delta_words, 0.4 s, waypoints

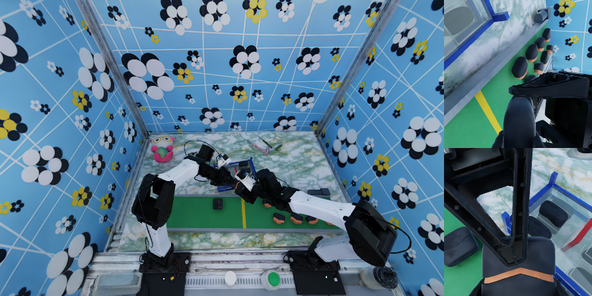R 78 769 390, -65 61 45, 57 0 82, 52. L 41 749 406, 86 48 -18, 45 -87 -20, 24. Camera 893, -1 77 63, 100 1 0

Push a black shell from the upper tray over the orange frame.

R left 6 up 4 away 4 tipaway 3 cw 1 tipleft 3 close 13 L up 1 near 1 tipaway 0 close 13
